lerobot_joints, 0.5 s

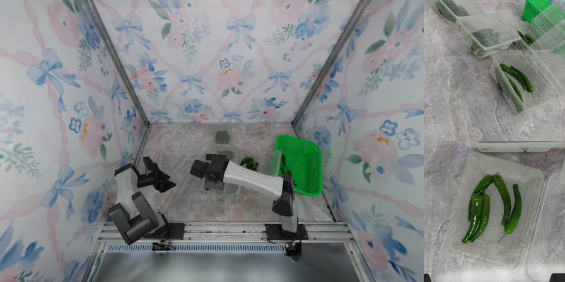R joints 69 115 115 -83 21 72, 162 54 153, 37 -2 -93, -8 -100 -1, 34. L joints 35 76 49 -75 65 78, 204 281 128, 45 -79 -41, -70 -60 39, 74. Camera -126 59 886, 62 1 -78, 1 -100 -1
{"right_j1.pos": 68.6, "right_j2.pos": 115.2, "right_j3.pos": 114.6, "right_j4.pos": -82.6, "right_j5.pos": 20.7, "right_j6.pos": 72.0, "right_grip.pos": 46, "left_j1.pos": 35.1, "left_j2.pos": 75.6, "left_j3.pos": 49.1, "left_j4.pos": -75.4, "left_j5.pos": 65.1, "left_j6.pos": 77.7, "left_grip.pos": 100}

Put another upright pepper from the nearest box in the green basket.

{"right_j1.pos": 69.7, "right_j2.pos": 117.2, "right_j3.pos": 117.2, "right_j4.pos": -84.5, "right_j5.pos": 20.6, "right_j6.pos": 73.2, "right_grip.pos": 46, "left_j1.pos": 35.1, "left_j2.pos": 75.6, "left_j3.pos": 49.1, "left_j4.pos": -75.4, "left_j5.pos": 65.1, "left_j6.pos": 77.7, "left_grip.pos": 100}
